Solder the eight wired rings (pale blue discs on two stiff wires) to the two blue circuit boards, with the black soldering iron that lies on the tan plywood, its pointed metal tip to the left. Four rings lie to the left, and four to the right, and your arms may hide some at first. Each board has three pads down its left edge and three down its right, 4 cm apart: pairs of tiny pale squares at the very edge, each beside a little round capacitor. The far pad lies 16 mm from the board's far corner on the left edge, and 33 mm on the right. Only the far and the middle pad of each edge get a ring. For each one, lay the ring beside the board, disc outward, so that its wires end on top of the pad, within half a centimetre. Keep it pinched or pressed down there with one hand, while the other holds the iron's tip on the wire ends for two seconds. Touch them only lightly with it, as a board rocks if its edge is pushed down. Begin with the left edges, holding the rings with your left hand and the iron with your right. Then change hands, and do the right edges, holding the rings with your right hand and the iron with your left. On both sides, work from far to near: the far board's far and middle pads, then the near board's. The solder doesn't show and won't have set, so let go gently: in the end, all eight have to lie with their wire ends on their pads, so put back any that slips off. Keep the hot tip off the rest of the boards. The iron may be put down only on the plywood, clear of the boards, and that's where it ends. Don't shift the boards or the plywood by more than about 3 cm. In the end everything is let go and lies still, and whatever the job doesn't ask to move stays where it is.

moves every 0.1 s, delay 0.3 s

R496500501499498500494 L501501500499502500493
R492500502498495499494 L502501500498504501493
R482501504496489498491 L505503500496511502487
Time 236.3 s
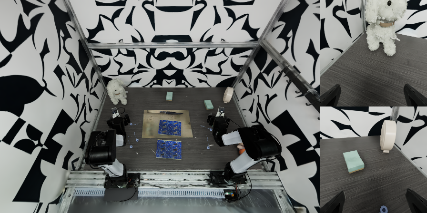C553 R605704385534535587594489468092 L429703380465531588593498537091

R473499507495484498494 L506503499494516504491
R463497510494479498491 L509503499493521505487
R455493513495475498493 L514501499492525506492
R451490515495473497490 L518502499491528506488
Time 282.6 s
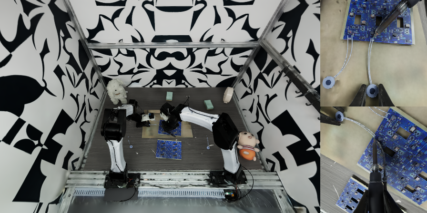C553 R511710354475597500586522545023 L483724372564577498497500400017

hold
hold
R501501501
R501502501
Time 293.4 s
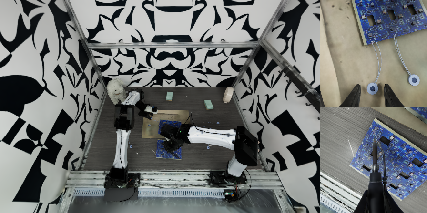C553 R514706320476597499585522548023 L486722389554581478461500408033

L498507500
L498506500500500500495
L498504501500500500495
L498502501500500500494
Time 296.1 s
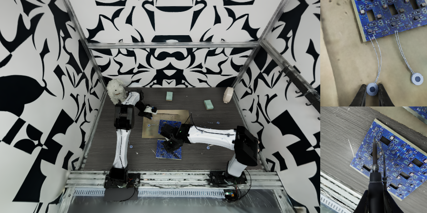C553 R514706320476597499585522548023 L485724389554581477461500408016

L498497499
L499497499
L500498499
L500498499
L500498499
L500498499
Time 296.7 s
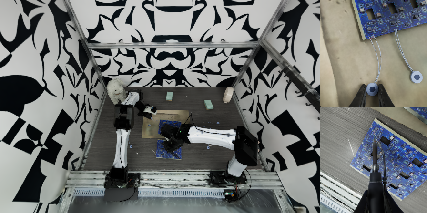C553 R514706320476597499585522548023 L485724389554581477461500408016

L500498499
L500498499
L501498500
L501498500
L501498500
L501498500
L501498501
L501498501
L501498501
hold
L501498501
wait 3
L501499500501500500514
L501499500501500500513
L500499500501500500508
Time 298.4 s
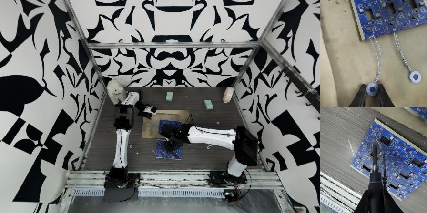C553 R514706320476597499585522548023 L485724389553581477461500408016

hold
hold
hold
hold
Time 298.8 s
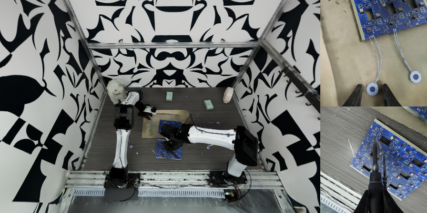C553 R514706320476597499585522548023 L485724389553581477461500408029

hold
L500497501
L500495501
L500487501
L500479501
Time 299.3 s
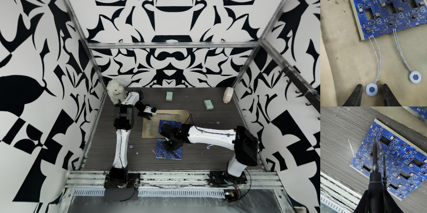C553 R514706320476597499585522548023 L484724389554581477461500408029

L500471500500498500500
L499466499
L497471493500491500500
L494478488499486500500
L491488483498479499505
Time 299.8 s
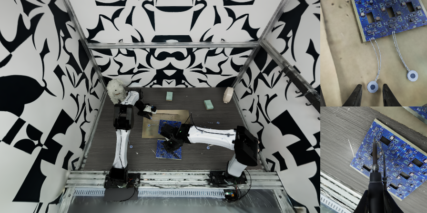C553 R514706320476597499585522548023 L485721389554581478461501408029

L489495488500474499505
L489500492502471498500
L490499496503469498500
L492498499504469498500
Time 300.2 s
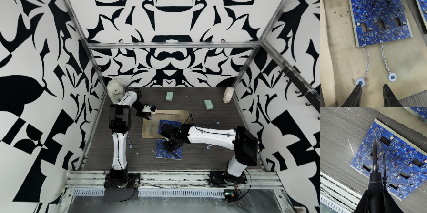C553 R514706320476597499585522548023 L483714382554582482472498404031

L492496501505469497500
L491497501505469497500
L489497500504468498500
L488498500504468498500
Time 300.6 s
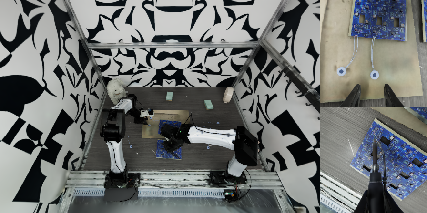C553 R514706320476597499585522548023 L479715373556583497500496400033

L486498500504468499500
L485498500504468500500
L484498500504468500500
L484498500504467500500
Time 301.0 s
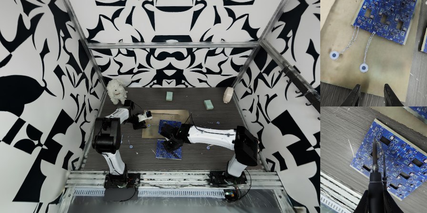C553 R514706320476597499585522548023 L476715365556582513529496404033

L483498499504467500500
L483498499504467500500
L483497499504468500500
L483497498504468500500
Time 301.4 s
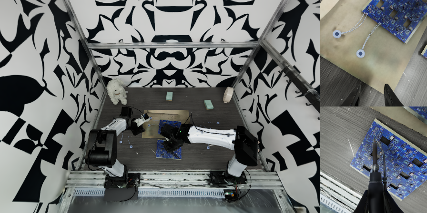C553 R514706320476597499585522548023 L473715358549582528555496417033

L484497497503468501500
L484497496503467501500
L483497495503467501500
L481498494503466500500
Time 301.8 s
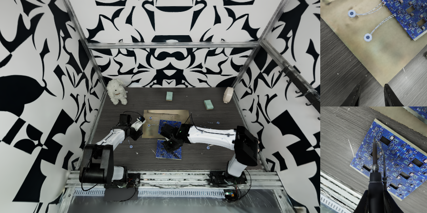C553 R514706320476597499585522548023 L469716352538583541577496436033

L480498493503466500500
L480498492503466500500
L480499490503466501500
L479500487502465501500
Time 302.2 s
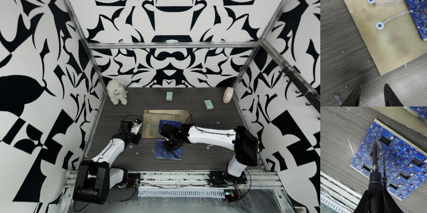C553 R514706320476597499585522548023 L466716346524583550592497460033

L477501485501465501500
L476502484500464501500
L475503483500464502500
L476506483500465502500
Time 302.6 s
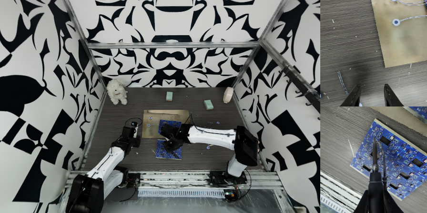C553 R514706320476597499585522548023 L464715341510582557599497486033

L477507484501468502500
L479506489501474503500
L482505493502479503500
L485504497503483503500
